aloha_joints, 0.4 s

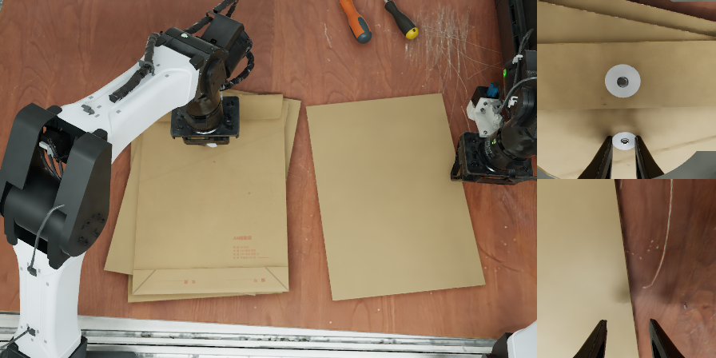R joints -3 105 65 -52 -10 -4, 312 -296 37, -1 17 -99, 0 -99 -17, 40. L joints -27 126 96 -61 0 -29, 369 117 34, 0 1 -100, 3 -100 -1, 22. Camera -1 -1 878, 34 3 -94, 2 -100 -2
[-0.470, 2.192, 1.673, -1.056, -0.009, -0.503, 0.24, -0.045, 1.825, 1.139, -0.904, -0.167, -0.071, 0.42]

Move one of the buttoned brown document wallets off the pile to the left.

[-0.469, 2.120, 1.818, -1.291, 0.000, -0.512, 0.07, -0.045, 1.825, 1.139, -0.904, -0.167, -0.071, 0.43]
